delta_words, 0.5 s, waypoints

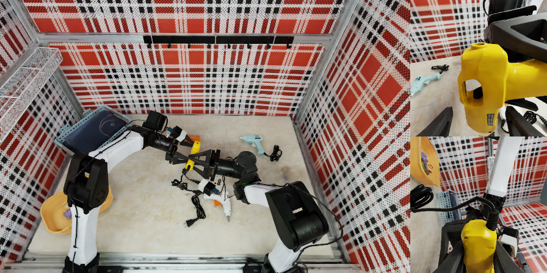R -42 655 430, -98 -11 16, 13 -98 12, 31. L -44 700 495, 95 21 -25, -26 5 -96, 62. Camera 894, 0 77 64, 100 -1 0

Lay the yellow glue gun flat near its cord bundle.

R away 2 cw 1 close 31 L near 1 tipaway 0 close 62
